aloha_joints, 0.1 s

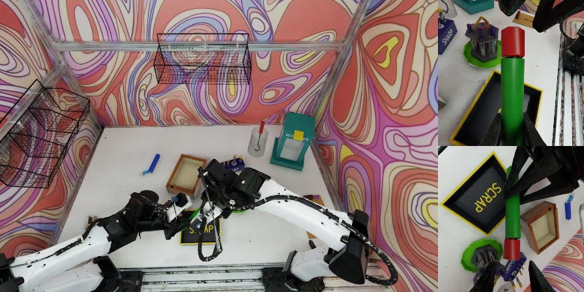R joints 56 80 76 -59 2 -85, 189 -33 207, 26 36 -90, 58 69 44, 38. L joints -46 57 25 -2 24 8, 166 40 135, 24 -82 -52, -92 -36 15, 20. Camera -124 -49 874, 64 -2 -77, -3 -100 0
[-0.794, 0.997, 0.431, -0.032, 0.426, 0.131, 0.22, 0.981, 1.399, 1.332, -1.038, 0.027, -1.481, 0.42]

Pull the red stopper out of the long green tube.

[-0.794, 0.997, 0.431, -0.032, 0.425, 0.131, 0.00, 0.983, 1.407, 1.322, -1.021, 0.027, -1.478, 0.43]
